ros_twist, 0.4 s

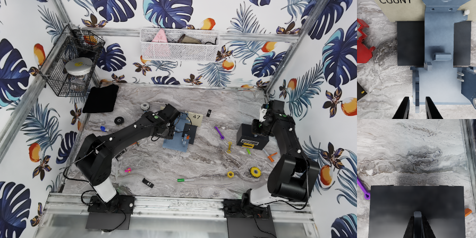R 346 -379 143, 40 -5 -92, -18 -98 -2, 10. L 318 79 133, 38 -8 -92, -19 -98 0, 20. Camera -144 17 936, 56 0 -83, 3 -100 2

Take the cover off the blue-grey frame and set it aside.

right_twist: {linear: {x: 0.130, y: -0.020, z: -0.021}, angular: {x: 0.02, y: 0.02, z: -0.01}}
right_gripper: {position: 0.000}
left_twist: {linear: {x: 0.000, y: 0.000, z: 0.000}, angular: {x: 0.00, y: 0.00, z: 0.00}}
left_gripper: {position: 0.020}
